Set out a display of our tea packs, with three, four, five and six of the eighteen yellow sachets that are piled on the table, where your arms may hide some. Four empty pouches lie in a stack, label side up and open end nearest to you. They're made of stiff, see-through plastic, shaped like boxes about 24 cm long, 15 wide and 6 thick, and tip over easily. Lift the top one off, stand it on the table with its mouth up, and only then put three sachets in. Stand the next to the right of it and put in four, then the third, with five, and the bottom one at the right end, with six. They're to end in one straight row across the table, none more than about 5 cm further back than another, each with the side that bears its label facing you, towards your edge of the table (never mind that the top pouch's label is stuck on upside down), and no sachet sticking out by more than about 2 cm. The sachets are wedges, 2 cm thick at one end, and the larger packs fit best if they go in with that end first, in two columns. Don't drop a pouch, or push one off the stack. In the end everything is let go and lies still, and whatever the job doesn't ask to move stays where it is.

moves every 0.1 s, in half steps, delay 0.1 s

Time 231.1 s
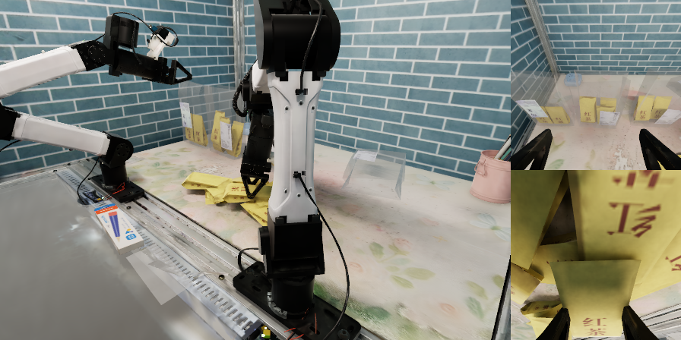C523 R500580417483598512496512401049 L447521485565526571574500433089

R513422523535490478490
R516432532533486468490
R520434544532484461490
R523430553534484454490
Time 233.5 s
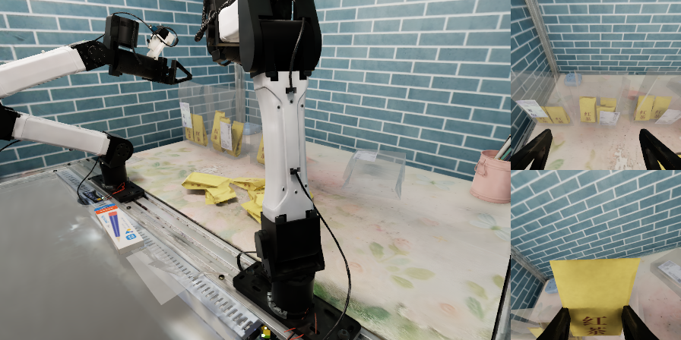C523 R509505471560518578572530437049 L447521485565526571574500433089

R511492572495516463490
R507520551489512471490
R508538534488508478490
R504546524489506486490
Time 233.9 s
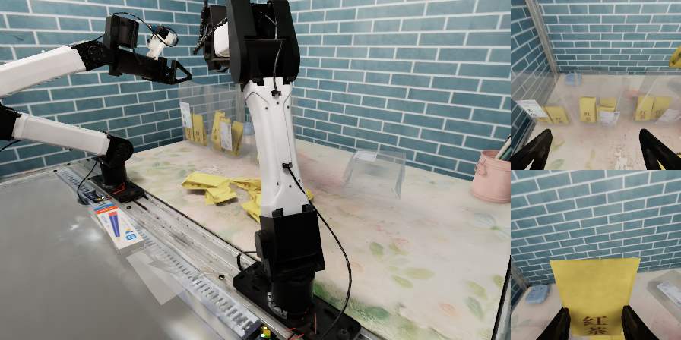C523 R508510481566514574573514433049 L447521485565526571574500433089

R502534520495504491490
R494534517497502494490
R487530515499500496490
R483528514500498497490
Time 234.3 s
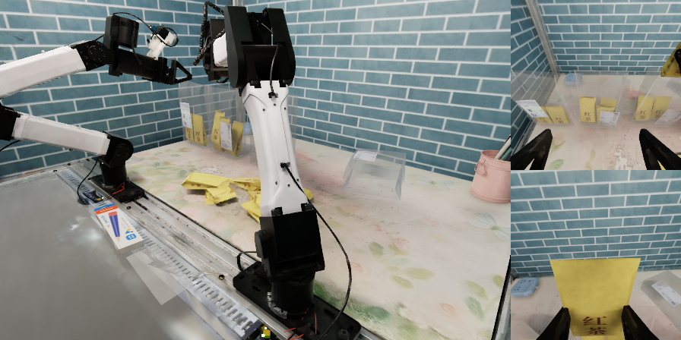C523 R508516483567515572573504431049 L447521485565526571574500433089

R483528514500498497490
R484524509
R484524509501498499490
R486526508500498500490
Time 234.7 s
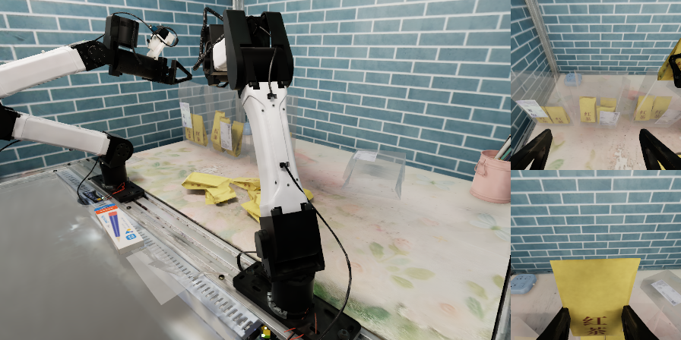C523 R508519484568516572573502431049 L447521485565526571574500433089

R486530508
R486534508499500499490
R486536508
R487532507499500499490
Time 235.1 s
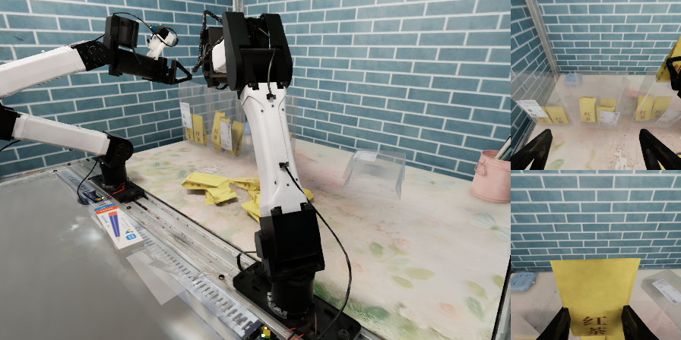C523 R507522485567517572573500432049 L447521485565526571574500433089

R489526505
R490520504
R491516503
R491516503
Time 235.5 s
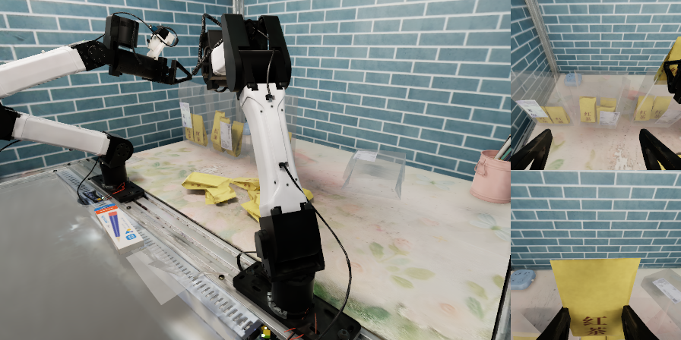C523 R506523485568517572573499432049 L447521485565526571574500433089

R491514503
R494510503
hold
R501496501
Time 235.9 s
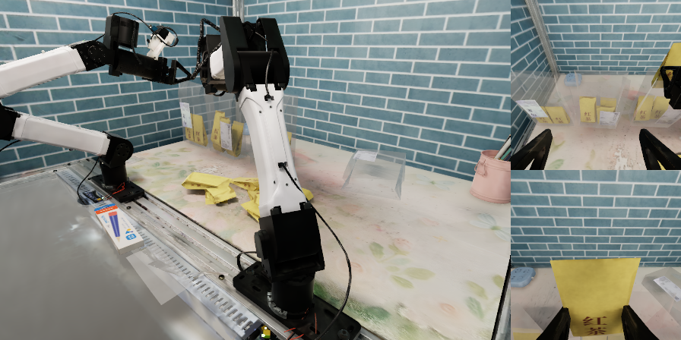C523 R505525485567517572573499432049 L447521485565526571574500433089

R501494501
hold
hold
hold
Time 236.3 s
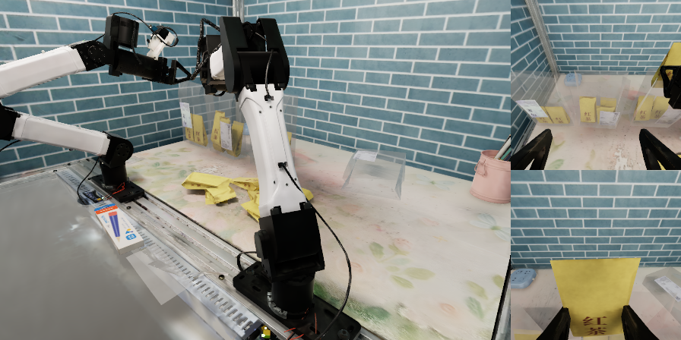C523 R505525486568516572573500432049 L447521485565526571574500433089

R500498500500500500534
R500498500500500500534
R500498500500500500522
hold
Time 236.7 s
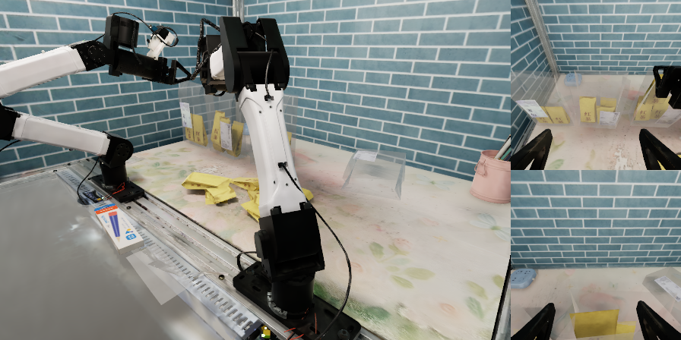C523 R505525486568516572573500432082 L447521485565526571574500433089

hold
hold
R495478494
R488460487
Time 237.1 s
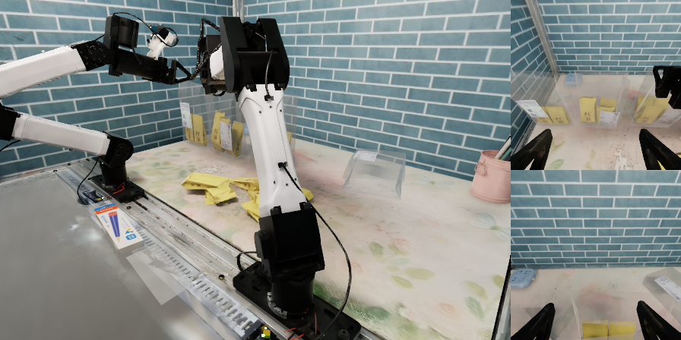C523 R505525485568516572573500432082 L447521485565526571574500433089

R484450477490492495500
R483448467479484492500
R490460460469476488500
R497460456465468486500
